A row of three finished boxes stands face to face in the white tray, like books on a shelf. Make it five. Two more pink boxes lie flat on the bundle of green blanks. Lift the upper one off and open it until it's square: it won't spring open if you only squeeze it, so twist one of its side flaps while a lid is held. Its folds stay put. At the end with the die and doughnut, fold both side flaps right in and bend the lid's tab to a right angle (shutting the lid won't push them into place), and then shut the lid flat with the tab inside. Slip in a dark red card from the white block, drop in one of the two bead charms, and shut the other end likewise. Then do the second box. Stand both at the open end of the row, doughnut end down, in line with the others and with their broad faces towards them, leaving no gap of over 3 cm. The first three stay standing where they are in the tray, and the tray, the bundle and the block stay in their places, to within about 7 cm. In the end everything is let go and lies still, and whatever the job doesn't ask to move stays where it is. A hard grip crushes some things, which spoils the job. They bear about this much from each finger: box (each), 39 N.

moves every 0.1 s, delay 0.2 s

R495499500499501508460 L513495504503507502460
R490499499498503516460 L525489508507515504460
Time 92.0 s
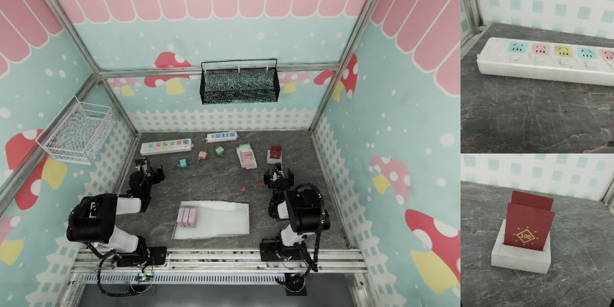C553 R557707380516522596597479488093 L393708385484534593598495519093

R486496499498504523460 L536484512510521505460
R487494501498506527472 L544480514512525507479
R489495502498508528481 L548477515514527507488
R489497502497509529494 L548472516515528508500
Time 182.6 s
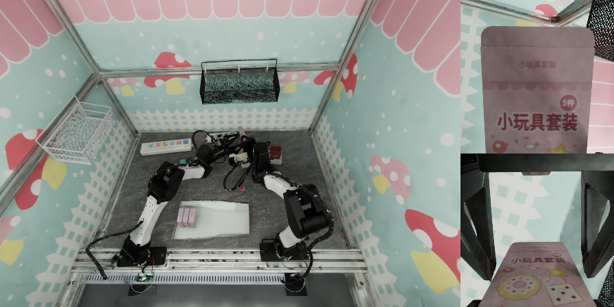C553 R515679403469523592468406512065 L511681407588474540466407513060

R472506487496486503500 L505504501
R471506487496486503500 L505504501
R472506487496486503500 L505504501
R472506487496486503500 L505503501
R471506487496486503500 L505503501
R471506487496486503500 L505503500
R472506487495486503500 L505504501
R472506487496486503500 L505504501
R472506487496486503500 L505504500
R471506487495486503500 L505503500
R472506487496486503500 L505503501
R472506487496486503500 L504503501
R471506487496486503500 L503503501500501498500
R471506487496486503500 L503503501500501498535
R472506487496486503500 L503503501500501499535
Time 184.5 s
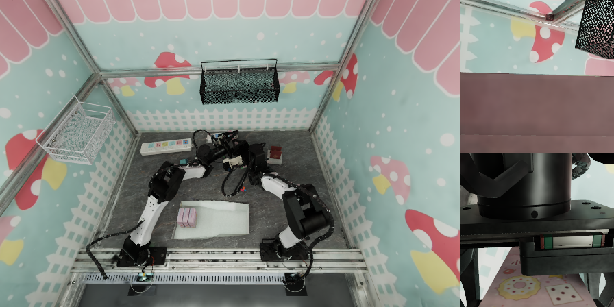C553 R501680397449524582469405509065 L512680407588472539465407512091

R518498510501509499500 L498501502
R513498508501507499500 L498499501
R509498506501506499500 L498498501
R506498504501504499500 L498497501
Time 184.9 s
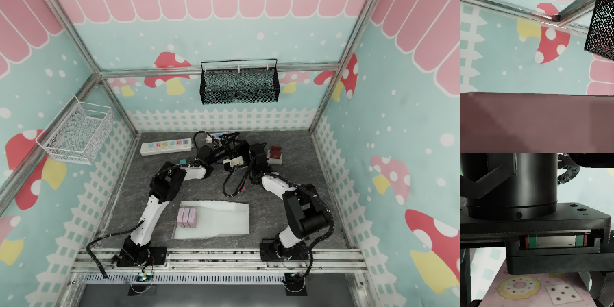C553 R504681398452525584469405511065 L512682407588473540465407513091

R503498503 L498497501
R501498502 L498498500
R500498501 L499498500
R499498501 L499498499
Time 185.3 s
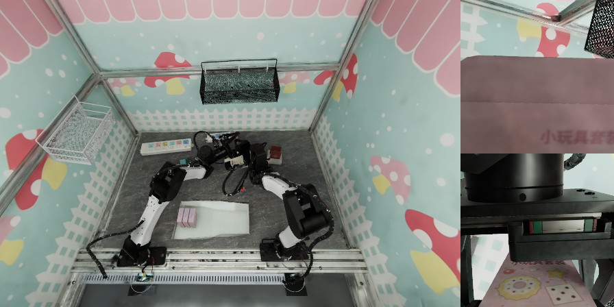C553 R506681399456526586469406512065 L512682407588473540465407513091

R499498500 L499498499
R499498500
R499498501 L500498499
R499498501 L500498499
R499498500 L500498499
R499498500
R499498501
R499498501
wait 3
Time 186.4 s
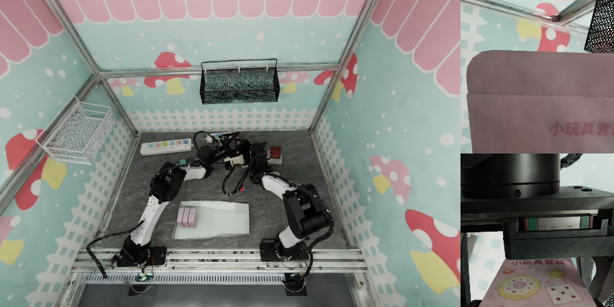C553 R506680399456525586469406512065 L512682407588473540465407513091

hold
R504501502500501500500
R507501503500502500500
R510501504
R506501502
R506501502500502500500
R505501502
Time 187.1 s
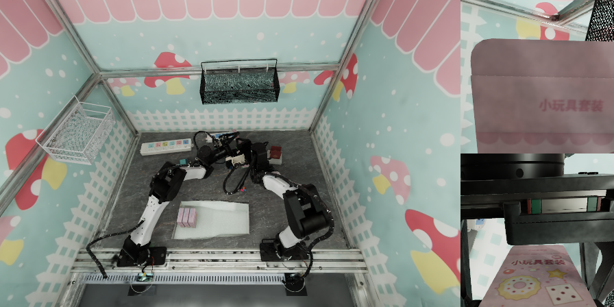C553 R508680400458525587469406512065 L512682407588472539465407513091

R507501503500502500500
R507501503
R504501501
hold
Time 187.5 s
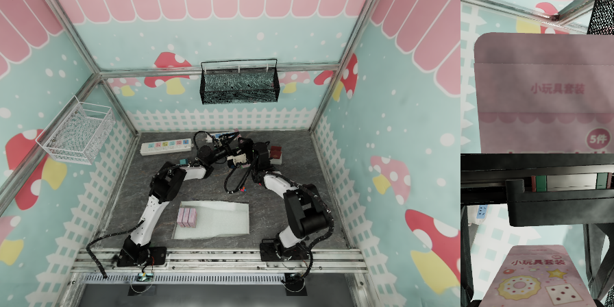C553 R510680401459525588469406513065 L512682407588472539465407513091

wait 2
R502501500
R503501501500501500500
R503501501
hold
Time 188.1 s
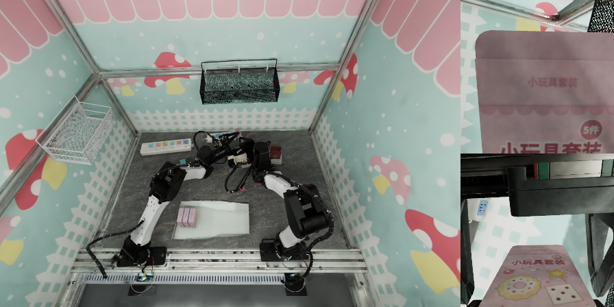C553 R512680402460525588470406513065 L512682407588472539465407513091

L500500500500500500495
L500500500500500500495
L500500500500500500492
L500500500500500500492
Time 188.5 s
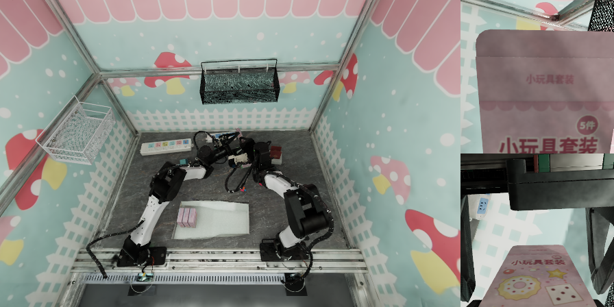C553 R512680402460525588470406513065 L512682407588472539465407513089

L500500500500500500492
L500500500500500500492
L500500500500500500492
L500500500500500500492
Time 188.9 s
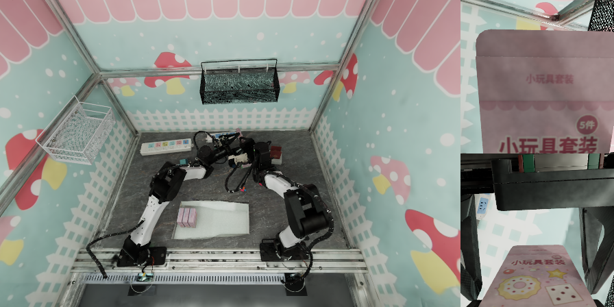C553 R512680402461525588470406513065 L512682407588472539465407513078

L500501500500500500492
L500502501499500501492
L500502501499500501492
L501503501498500501492
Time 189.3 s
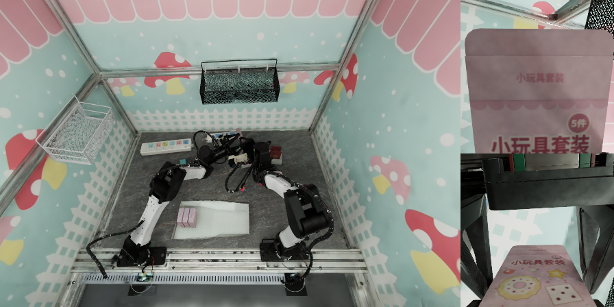C553 R512680402461525588469406513065 L512681407587471539464407512066

L501503501498500501492
L501503501498500501495
L500503501499500501506
L500503501
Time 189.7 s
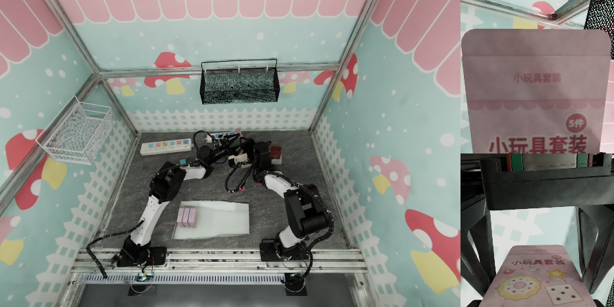C553 R512680402461525588469406513065 L512681407587471539464407512065

L501503501
L501503501
L501503501
L500502501
hold
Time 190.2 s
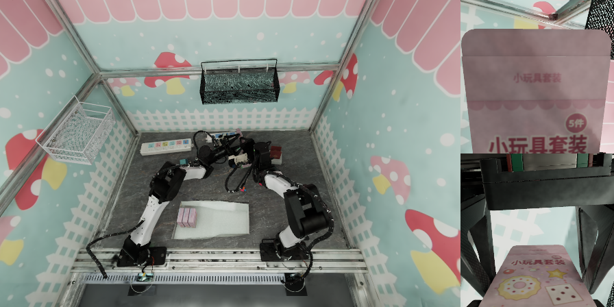C553 R512681402461525588470406514065 L512681407588472539465407512065

hold
R499499500500500500528
R499499500500500500528
R499500500500500500517
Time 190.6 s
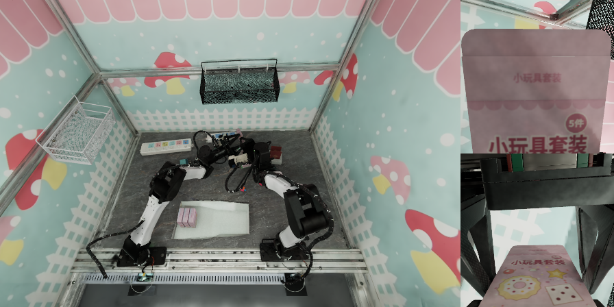C553 R512680402461525589470406513075 L512682407588473539465407513065

R500504499 L499494498
R500505499 L499493498503500498500
R500505499 L499494498502500498500
R500504499 L499493498502500498500
R500504499 L499494498
R506501486 L499494498
R512498472 L499496499
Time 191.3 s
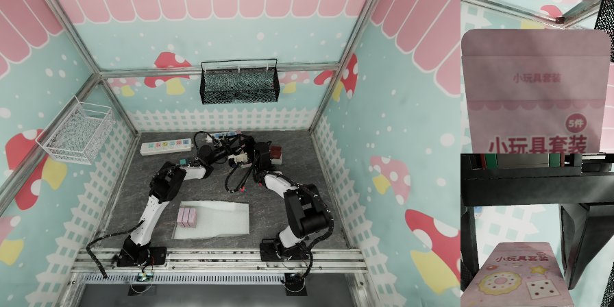C553 R512679402460523589470405511092 L512683407588474540466407515065

R518493460 L499497499
R515489469
R512483481494499499500
R508484489486498497500
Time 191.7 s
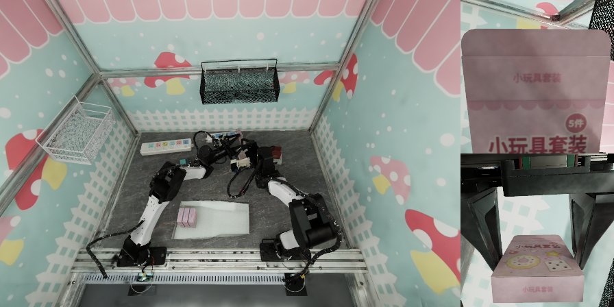C553 R515678394461523589470405512092 L512682407588473539465407513065

R504479502479497496500
R498469513476496496500
R496476515472495496500 L500500500521493510500
R497495511466495495500 L500500500541486519500
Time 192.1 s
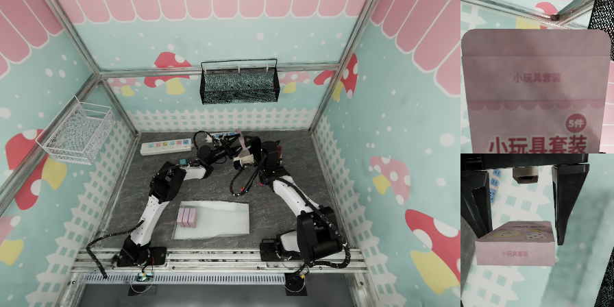C553 R518666395461532586469407520092 L512682407588472539465407513065

R500508498462495495460 L500500500558480527500
R502507489462495496460 L500500500567477531500
R504504479462496497460 L500501500572476534500
R505503471462496498469 L499500501575475535500
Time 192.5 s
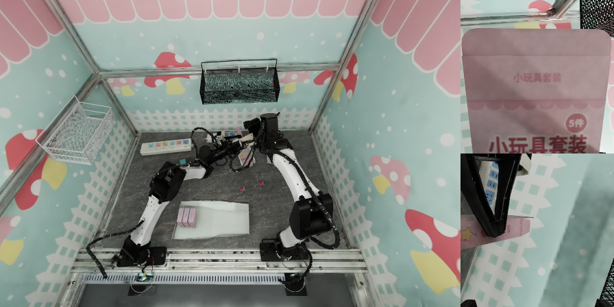C553 R517657403461554575465416541053 L512682407588473539484406469065

R506506462461497499477 L499500501576474535500
R507509455462497500492 L500500500572476534500
R506514457468497500500 L500500500556481526500
R504516463468512510500 L500501500557481527500
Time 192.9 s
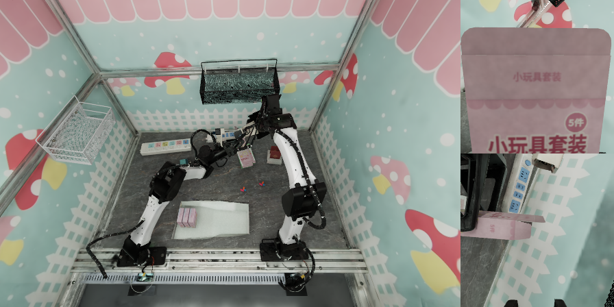C553 R518651401460569561463428558022 L512682407588473539517442421065

R501517471466527519500 L500500500561479529500
R500513480465541526500 L497499499555481524500
R499508486465548530500 L494499498545484518500
R498506489466552532500 L492499498535487513500
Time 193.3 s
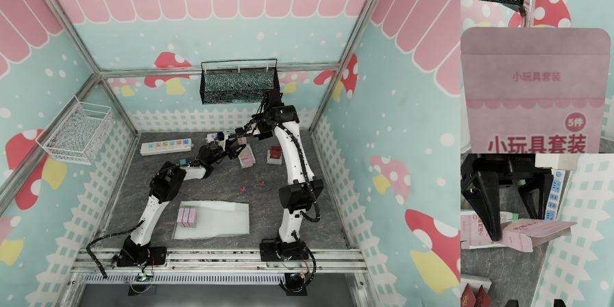C553 R520653394461579547478442578022 L512682407588473539540499409065

R498504491466554533500 L491499497530489510500
R498504492466555533500 L490498498527490508500
R498504492466555533500 L489497499526490507500
R498504492473540525500 L491499500519492505500
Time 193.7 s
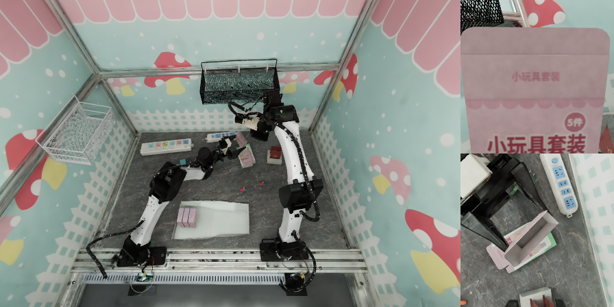C553 R520654393461580545533466588022 L511681405587469538548536420065

R497506493481525517500 L492501500515494505500
R495508495488512510500 L494503500512495505500
R494510496492506506500 L494504501511495505500
R493513497493503504500 L494504501511495504500
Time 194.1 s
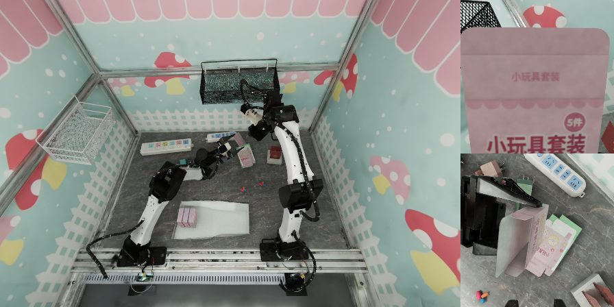C553 R520654393461581545569493572022 L509679404586465537551552432065

R493511497494501503500 L495504501508496503500
R495505497496500503500 L496506502505497503500
R495504496497500503500 L498508502501498503500
R495504496496499502500 L498509503
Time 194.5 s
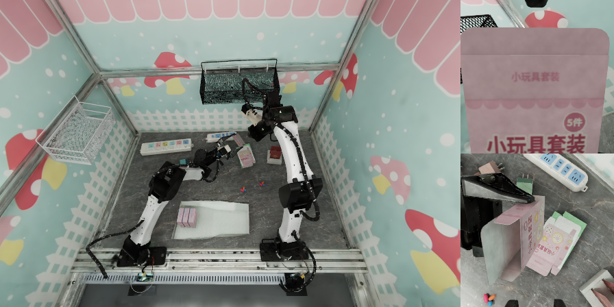C553 R520656393461581544572497569022 L508678404585463537552560440065

R495504495496499502500 L498509503
R495503494496499502500 L498508503
R496503494497499502500 L499506503
R496502495497499502500 L500505503
